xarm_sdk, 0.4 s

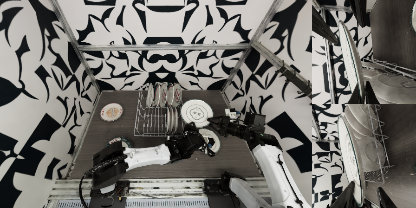R 271 -234 242, 60 66 -44, -17 -44 -88, 41. L 267 -140 226, 86 -42 -27, -26 8 -96, 5. Camera -53 68 803, 63 -1 -78, -1 -100 1
right.set_servo_cartesian([271.0, -234.0, 242.2, -116.8, -9.0, -37.8])
right.set_gripper_position(382)
left.set_servo_cartesian([266.9, -139.6, 225.7, -105.6, -2.2, -115.5])
left.set_gripper_position(50)

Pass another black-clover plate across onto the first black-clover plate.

right.set_servo_cartesian([286.4, -230.2, 239.9, -116.6, -10.2, -39.4])
right.set_gripper_position(394)
left.set_servo_cartesian([266.9, -139.5, 225.7, -105.6, -2.2, -115.5])
left.set_gripper_position(0)
